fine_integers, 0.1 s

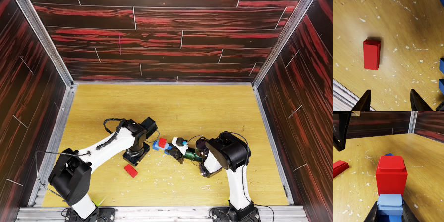R 300 -21 48, 34 92 -20, 94 -35 -1, 31. L 223 117 100, -7 4 -100, 80 -59 -8, 49. Camera -82 14 970, 54 -3 -84, -1 -100 3
29985,-2130,4785,-16424,-11260,-13361,3109,22310,11697,10019,-27396,-13874,628,4948

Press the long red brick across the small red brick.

29978,-2117,4786,-16424,-11277,-13348,0,21349,13560,9327,-28527,-12803,97,4994
